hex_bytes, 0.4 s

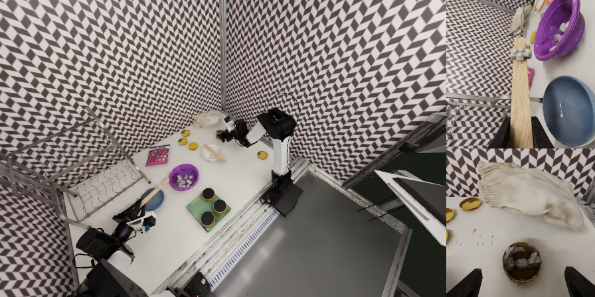R 4 687 722, -62 39 68, 74 0 67, 91. L -347 628 220, 16 18 97, 30 93 -22, 19. Camera 765, 0 77 64, 100 0 0

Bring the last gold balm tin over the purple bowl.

82580B8B27DF8D880D085800800800800800800FFF
